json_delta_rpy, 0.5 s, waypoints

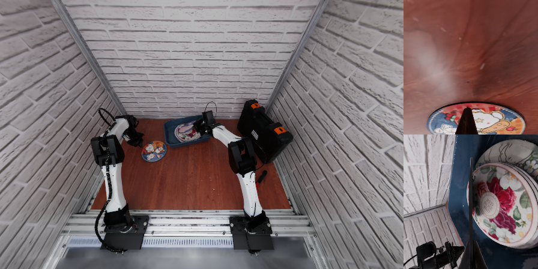R 560 -6 128, 53 62 -58, -40 -43 -81, 2. L 458 375 30, -8 -10 -99, 94 -35 -4, 0. Camera -51 -56 804, 63 -1 -78, 1 -100 1

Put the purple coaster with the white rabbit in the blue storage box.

{"right": {"position": {"x": 0.2, "y": 6.4, "z": 1.8}, "rotation": {"roll": -0.1, "pitch": -0.7, "yaw": 1.0}, "grip": 0.00}, "left": {"position": {"x": 4.2, "y": -4.2, "z": 10.4}, "rotation": {"roll": -0.5, "pitch": -1.6, "yaw": 0.5}}}
